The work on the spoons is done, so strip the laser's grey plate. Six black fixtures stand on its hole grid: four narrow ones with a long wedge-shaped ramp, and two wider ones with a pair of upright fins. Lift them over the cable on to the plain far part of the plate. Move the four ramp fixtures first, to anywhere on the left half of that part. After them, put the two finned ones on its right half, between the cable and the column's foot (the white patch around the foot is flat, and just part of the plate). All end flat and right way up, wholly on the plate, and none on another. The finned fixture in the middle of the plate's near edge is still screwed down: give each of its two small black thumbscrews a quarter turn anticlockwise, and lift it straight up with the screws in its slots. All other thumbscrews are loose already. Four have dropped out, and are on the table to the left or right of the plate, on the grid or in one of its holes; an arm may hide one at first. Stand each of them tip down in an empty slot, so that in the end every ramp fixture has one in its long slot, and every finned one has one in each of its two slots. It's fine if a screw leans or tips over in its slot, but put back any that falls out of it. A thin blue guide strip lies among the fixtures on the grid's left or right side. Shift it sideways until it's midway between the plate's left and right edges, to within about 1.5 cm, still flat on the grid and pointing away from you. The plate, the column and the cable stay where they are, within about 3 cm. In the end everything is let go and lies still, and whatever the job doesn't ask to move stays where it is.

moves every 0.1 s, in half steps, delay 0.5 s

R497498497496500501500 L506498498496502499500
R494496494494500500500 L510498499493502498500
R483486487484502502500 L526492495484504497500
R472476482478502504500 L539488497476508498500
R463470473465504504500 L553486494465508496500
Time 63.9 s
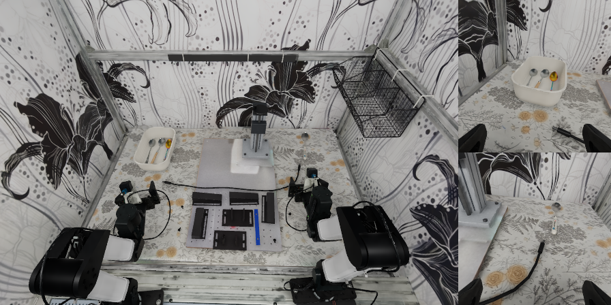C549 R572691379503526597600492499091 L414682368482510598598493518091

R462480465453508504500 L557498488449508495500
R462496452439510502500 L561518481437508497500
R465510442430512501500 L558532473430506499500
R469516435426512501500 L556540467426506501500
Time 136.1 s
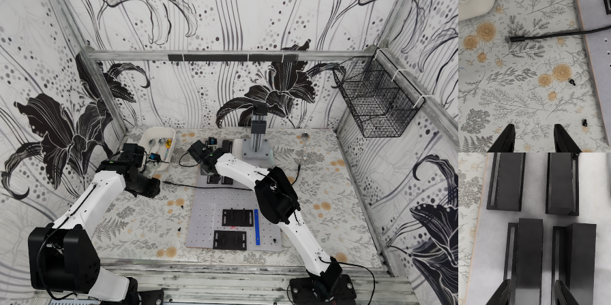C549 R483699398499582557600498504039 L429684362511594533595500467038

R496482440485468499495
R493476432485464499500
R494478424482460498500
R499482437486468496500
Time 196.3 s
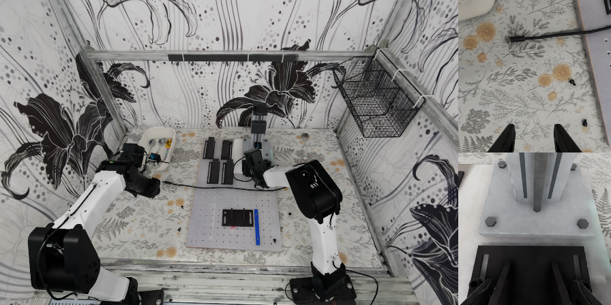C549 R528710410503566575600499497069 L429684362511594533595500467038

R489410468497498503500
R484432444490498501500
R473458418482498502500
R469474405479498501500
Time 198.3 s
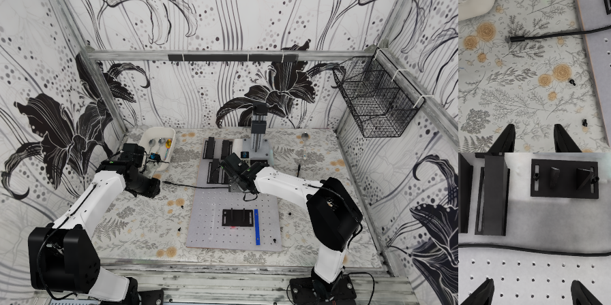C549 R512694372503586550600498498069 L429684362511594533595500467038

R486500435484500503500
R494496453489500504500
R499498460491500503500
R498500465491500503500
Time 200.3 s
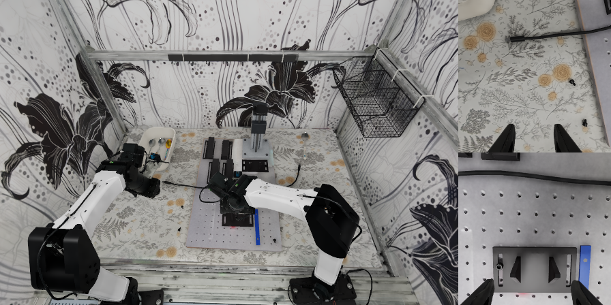C549 R505698351500594535600500498069 L429684362511594533595500467038

hold
R504502499
hold
hold
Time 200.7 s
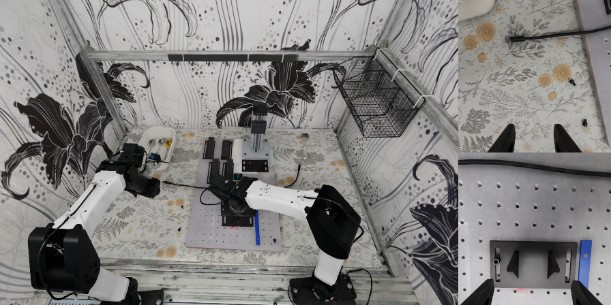C549 R505698350499594533600501499069 L429684362511594533595500467038

R502506499
R502510499
R500524500
R499534503
R495544504
R492552507
R488550508
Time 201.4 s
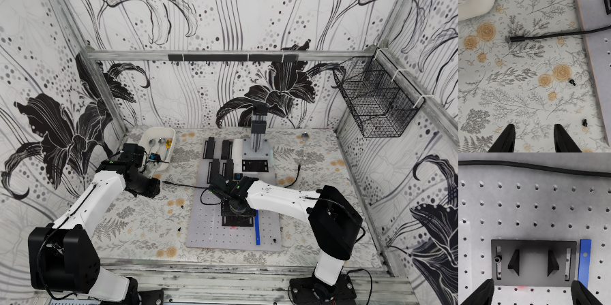C549 R506699349500594533600501499069 L429684362511594533595500467038

R488548508
R488534508
R490524508
R490518508
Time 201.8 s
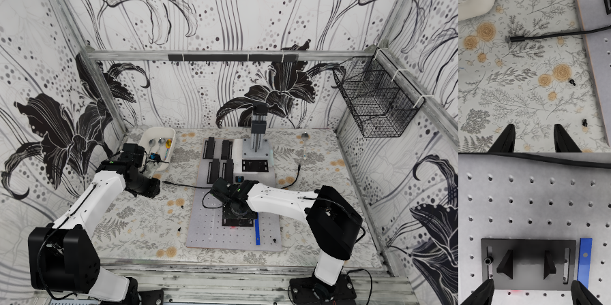C549 R507703348500594533600500499069 L429684362511594533595500467038

R494516506
R495518504
R497518503
R497514503499500496495
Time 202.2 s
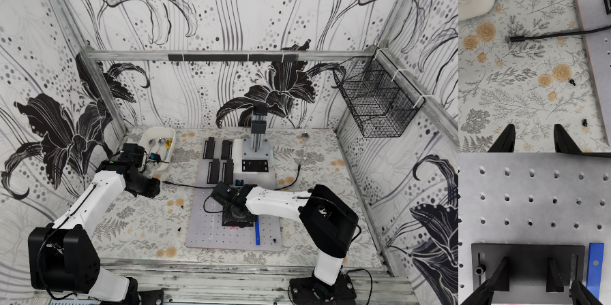C549 R506707349499594533600501499069 L429684362511594533595500467038

R499508503499500498495
R499500503502500499490
R497496503503500501490
R497496503503500501490
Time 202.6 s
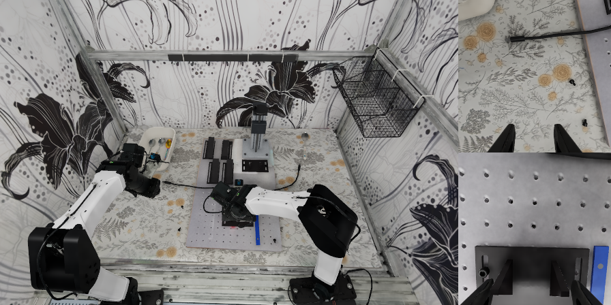C549 R506709349499594533600501499069 L429684362511594533595500467038

R499496503502500499490
R501496502502500499490
R501496502502500499490
R501496502500500500495
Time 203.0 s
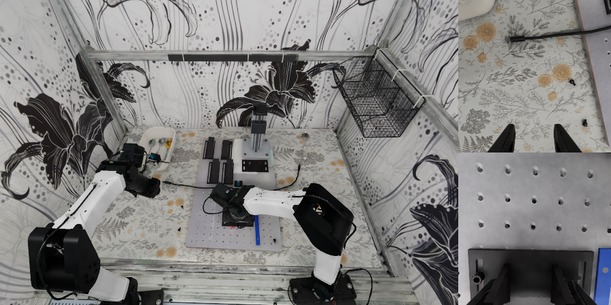C549 R506710349500595533600500499057 L429684362511594533595500467038

R501496502500500500495
R501492502503500501495
R499486503503500501505
R499482503503500503500
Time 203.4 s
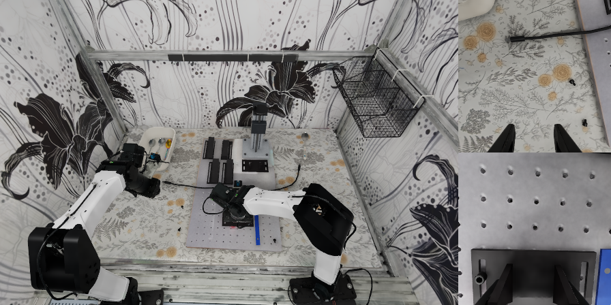C549 R505710349500594533600501499052 L429684362511594533595500467038

R497478503504500505500
R497472503506500506500
R495468504506500506500
R496462506506500506500
R498462505505502507500
R498448505505502507500
R494432508506502506500
R499418522506502506500
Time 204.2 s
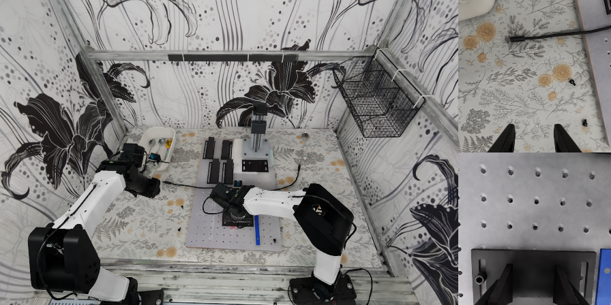C549 R505709349499594533600501499052 L429684362511594533595500467038

R505414532506502506500
R525432553
R540452571
R538468565
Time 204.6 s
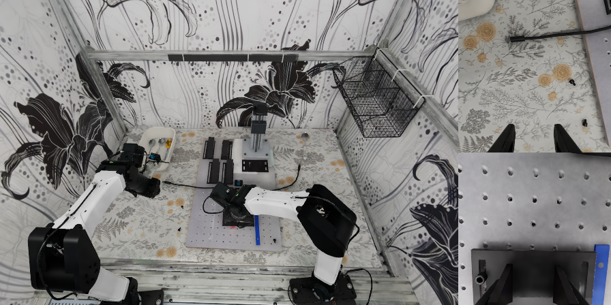C549 R506706349499594533600501499052 L429684362511594533595500467038

R532478567
R525488570501492502500
R525496578501492502500
R519500567501494502500
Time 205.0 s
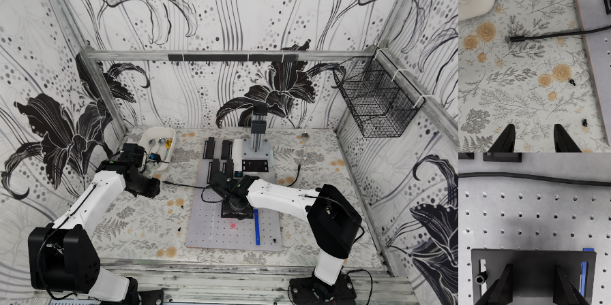C549 R507698356499593535600503497052 L429684362511594533595500467038

R518500570501494502500
R516496575503492503500
R520496586504492505500
R517496572504494505500
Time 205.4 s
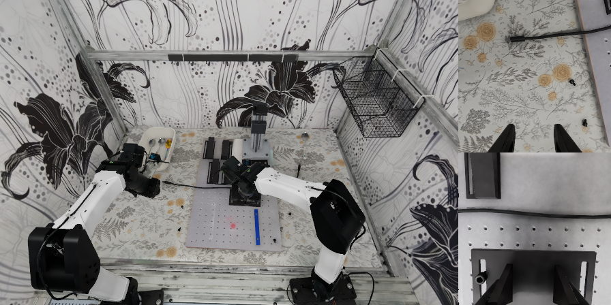C549 R514696366500593536600502495052 L429684362511594533595500467038

R520502574504494505500
R515504571504494505500
R511506573505492507500
R505502557505494507500
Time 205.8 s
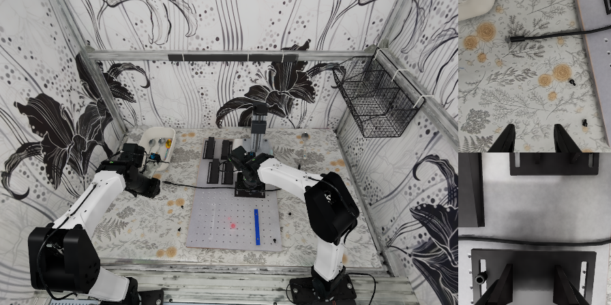C549 R519697376502594535600500495052 L429684362511594533595500467038

R505504549505494507500
R499506540505494507500
R497510539505494507500
R496510535505494507500
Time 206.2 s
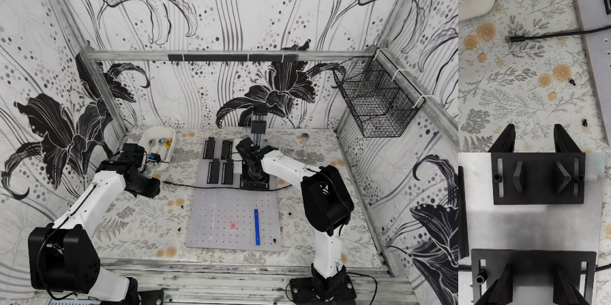C549 R524700386503594534600499495052 L429684362511594533595500467038

R494502532506496506500
R493500528507498508500
R490500525507498508500
R491506522507498508500
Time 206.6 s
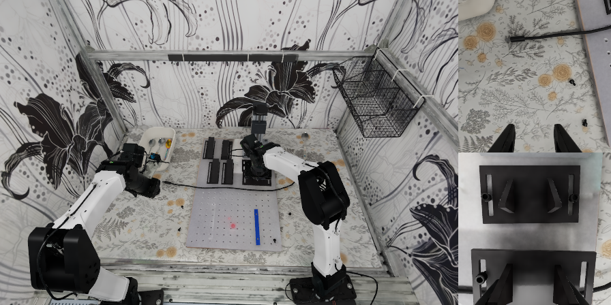C549 R526702390503594534600499495052 L429684362511594533595500467038

R491510518505498507500
R495512515504498505500
R495516510502498506500
R497514510
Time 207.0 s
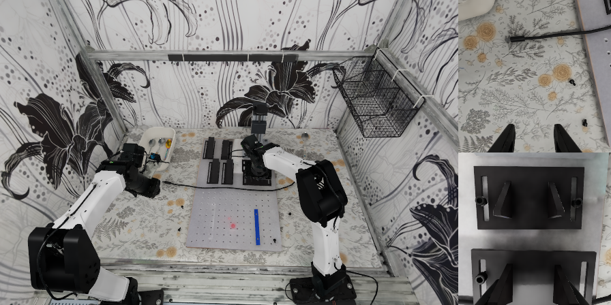C549 R527704392502594534600499496052 L429684362511594533595500467038

R498514507
R498510507
R498510507
R498508507
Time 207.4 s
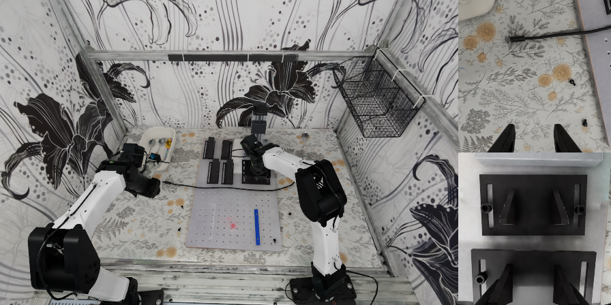C549 R526705393501593536600500496052 L429684362511594533595500467038

R498510505
R499508504
R499506503
hold
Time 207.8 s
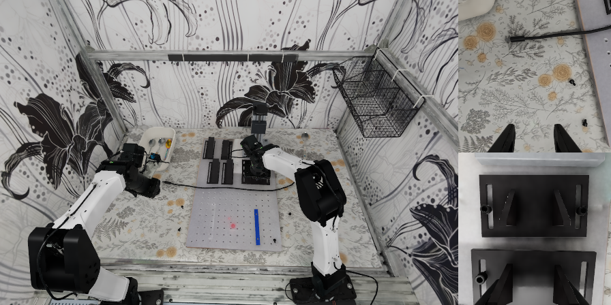C549 R526705393501593536600500496052 L429684362511594533595500467038

hold
hold
hold
hold
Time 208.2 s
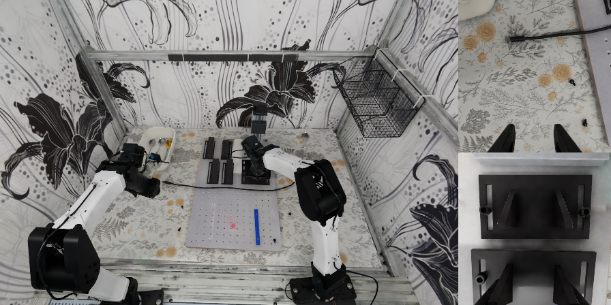C549 R526706394500593536600502496052 L429684362511594533595500467038

R502504499
R501508497497500499500
R501512497
R501514497497500497500
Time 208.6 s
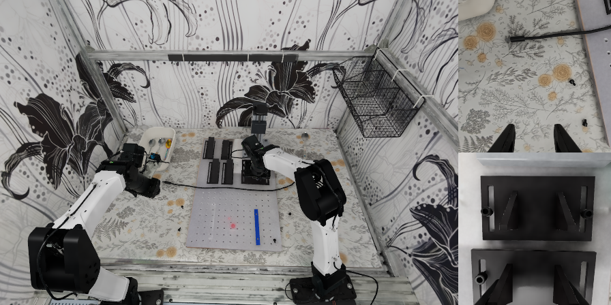C549 R526706394499593536600503497052 L429684362511594533595500467038

R503514497
R503512497497500497500
R501512497
R501512497497500497500
R502508499
hold
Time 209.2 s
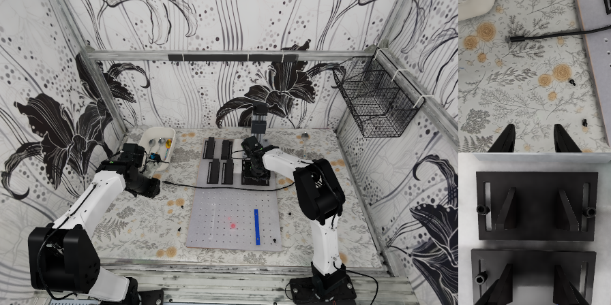C549 R526708394499594535600502497052 L429684362511594533595500467038

hold
hold
R502502499499500498518
R502502499499500498518
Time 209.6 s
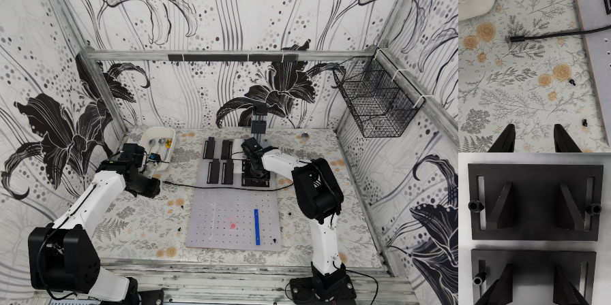C549 R526710393500594534600501497052 L429684362511594533595500467038

R502500499499500498512
hold
hold
hold
R500492500 L489496500500496500500
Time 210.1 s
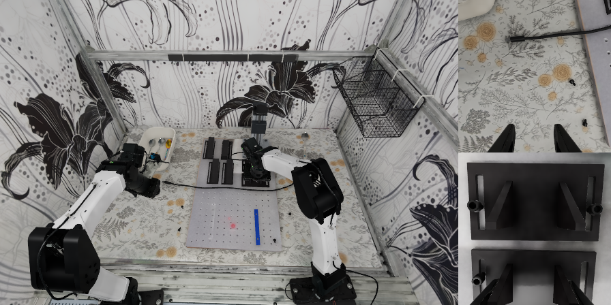C549 R526710393500594533600501497069 L429684362511594533595500467038

R500488500 L480492498500492500500
R500472500 L452482496500482500500
R500458500 L430472495500474500500
R502460499 L439468496500476500500
R504444499 L437462495502476499500
R504430494 L433460492502474499500
R503430497 L444466490502476499500
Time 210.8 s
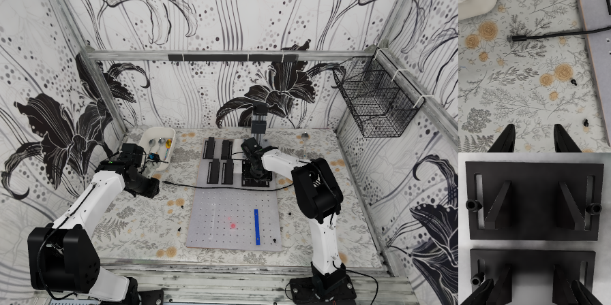C549 R526710393501594533600500497069 L426684362510594532595500470038

R504424486501500502500 L455470493502480499500
R508420474 L470476494502486499500
R511424447494500502500 L481478494503490501500
R514432425491498503500 L488482496503492501500
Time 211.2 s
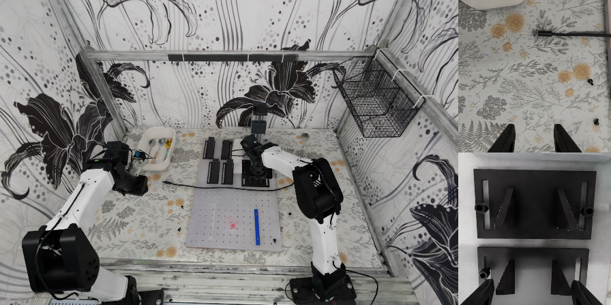C549 R526705394501595532600499497069 L415680362506594533599500483038

R512450437491500505500 L495484498
R513478421487500505500 L496484499
R510498409482498504500 L496484499
R513508392478498504500 L496484499
